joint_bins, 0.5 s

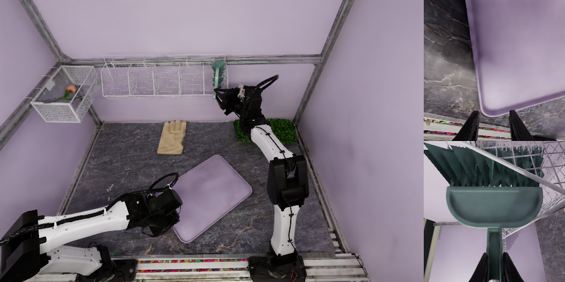R joints 11 115 99 16 -34 92, 572 -103 354, 71 70 0, -3 3 -100, 19. L joints -60 75 47 -44 -4 -95, 143 76 86, 19 -22 -96, 55 -78 29, 33. Camera -127 -72 895, 63 -1 -77, -2 -100 0

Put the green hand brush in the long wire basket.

127 136 128 136 127 128 0 125 141 124 144 128 123 95
